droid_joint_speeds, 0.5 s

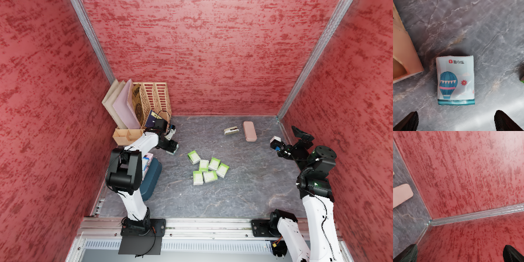R joints -16 42 43 -8 -20 -74, 300 -332 340, 99 6 -11, 13 -29 95, 82. L joints -8 104 73 -36 6 12, 411 224 81, 36 -16 -92, -39 -92 1, 74. Camera -120 59 879, 63 0 -77, 1 -100 0

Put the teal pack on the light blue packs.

[0.00, 0.00, 0.00, 0.00, 0.00, 0.00, 0.08, -0.03, 0.30, -0.03, 0.36, -0.04, -0.06, 0.19]
